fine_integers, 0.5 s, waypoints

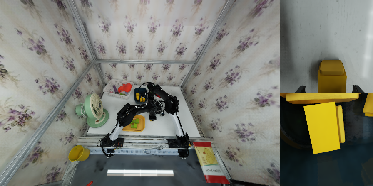R 464 -58 42, 13 15 -98, 99 -5 13, 47. L 223 -77 47, 1 -15 -99, -100 0 -1, 49. Camera -148 66 854, 66 -1 -75, 1 -100 2
46430,-5818,4230,-22392,-21566,-3173,4684,22273,-7709,4686,21537,-21486,1739,4935

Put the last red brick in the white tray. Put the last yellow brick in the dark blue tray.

46633,-5971,4072,-22591,-21344,-3262,4778,21926,-7268,2736,21635,-21545,1035,4978
